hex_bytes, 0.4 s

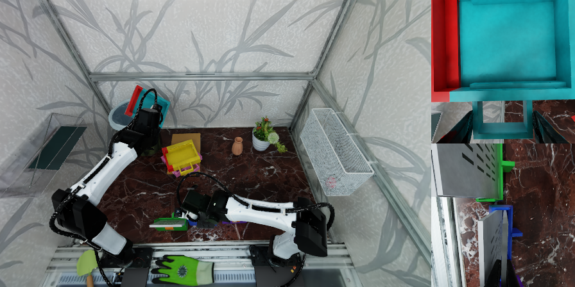R -58 760 248, -27 94 23, 2 -23 97, 4. L -316 561 566, -45 43 79, 75 66 7, 63. Camera 893, 0 77 64, 100 0 0

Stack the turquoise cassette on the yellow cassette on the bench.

800800800800800800FFF723A5A7126C76B5658730
